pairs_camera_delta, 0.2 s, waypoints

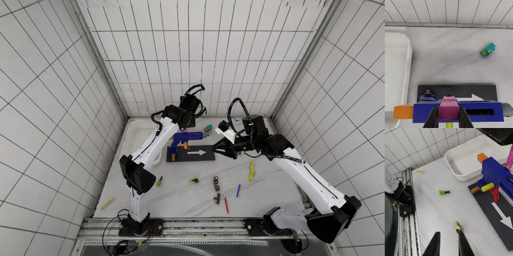R 99 86 667, -84 21 49, 32 -54 78, 18. L -40 -34 808, -3 1 100, 100 -4 3, 17. Camera 893, 0 -65 -76

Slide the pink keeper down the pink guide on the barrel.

R: position x=+0 y=+0 z=+0 rotation rx=-0.1 ry=+0.1 rz=+0.0 grip=+1 | L: position x=+0 y=+2 z=+2 rotation rx=-0.5 ry=-0.2 rz=+0.5 grip=-17
